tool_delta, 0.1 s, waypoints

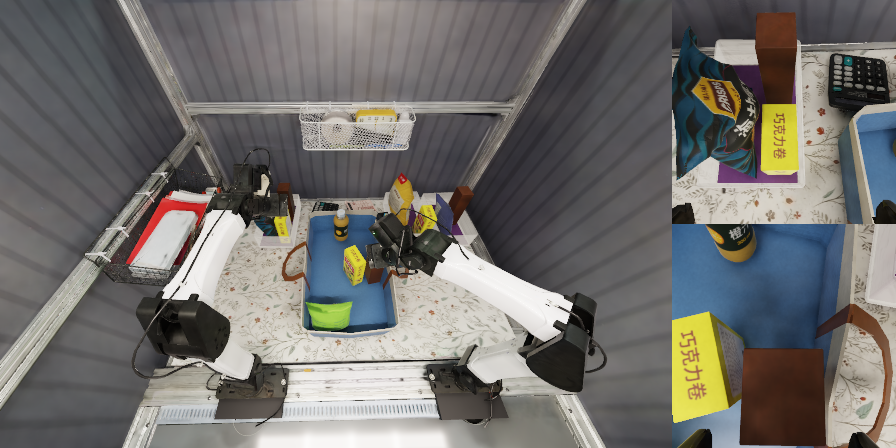R 137 585 361, -11 83 55, 98 0 19, 66. L -218 516 505, 1 71 71, 100 0 -1, 88. Camera 797, -1 77 63, 100 1 0

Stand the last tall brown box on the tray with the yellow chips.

R499498530500498499501 L499500500501499500501
